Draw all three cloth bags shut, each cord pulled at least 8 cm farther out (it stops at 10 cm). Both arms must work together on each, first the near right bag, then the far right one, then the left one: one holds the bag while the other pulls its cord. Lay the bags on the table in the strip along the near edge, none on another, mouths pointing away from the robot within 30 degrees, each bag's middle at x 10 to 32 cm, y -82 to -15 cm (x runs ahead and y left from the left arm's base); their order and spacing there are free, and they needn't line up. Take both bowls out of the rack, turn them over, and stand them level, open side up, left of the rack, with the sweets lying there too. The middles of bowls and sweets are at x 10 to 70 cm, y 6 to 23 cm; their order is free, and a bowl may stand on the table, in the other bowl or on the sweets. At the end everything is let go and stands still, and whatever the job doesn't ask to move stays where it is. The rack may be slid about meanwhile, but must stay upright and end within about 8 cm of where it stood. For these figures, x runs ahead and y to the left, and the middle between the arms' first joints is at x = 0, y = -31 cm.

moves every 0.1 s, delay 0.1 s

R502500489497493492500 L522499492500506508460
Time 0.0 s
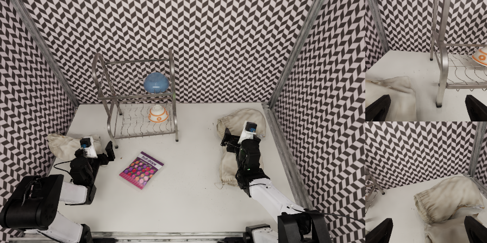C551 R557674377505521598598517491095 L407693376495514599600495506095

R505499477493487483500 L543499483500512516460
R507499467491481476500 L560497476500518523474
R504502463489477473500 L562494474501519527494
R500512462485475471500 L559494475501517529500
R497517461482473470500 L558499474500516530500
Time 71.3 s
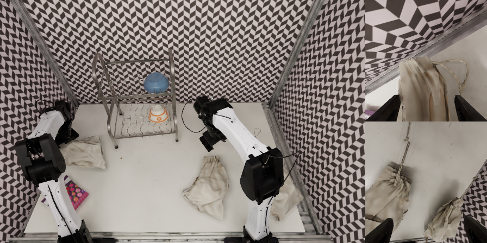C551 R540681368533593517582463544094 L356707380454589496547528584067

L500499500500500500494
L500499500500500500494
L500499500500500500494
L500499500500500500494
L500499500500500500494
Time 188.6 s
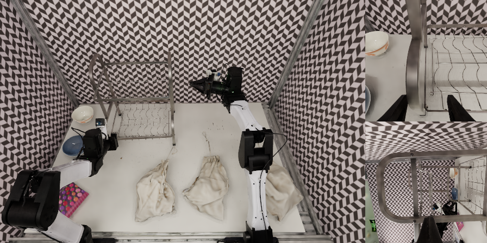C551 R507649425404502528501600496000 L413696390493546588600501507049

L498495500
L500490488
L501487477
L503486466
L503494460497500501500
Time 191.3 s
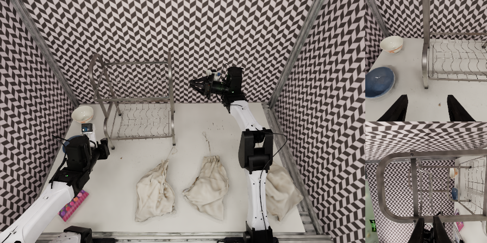C551 R507649425404502528501600496026 L414677368491545589600501509049

R500500500500500500512
R500500500500500500506
hold
hold
hold
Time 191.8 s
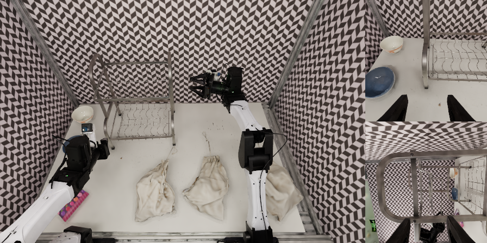C551 R507649425404502528501600496049 L414677368491545589600501509049

hold
hold
hold
hold
hold
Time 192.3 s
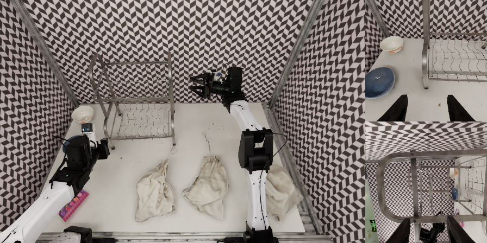C551 R507649425404502528501600496049 L414676369491544589600501509049

hold
hold
hold
hold
hold
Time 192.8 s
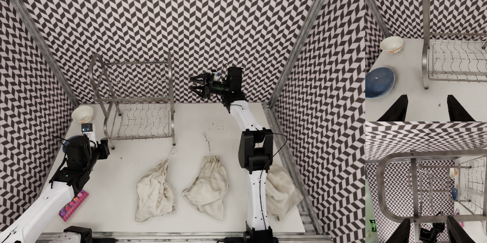C551 R507649425404502528501600496049 L414676369491544589600501509049

done
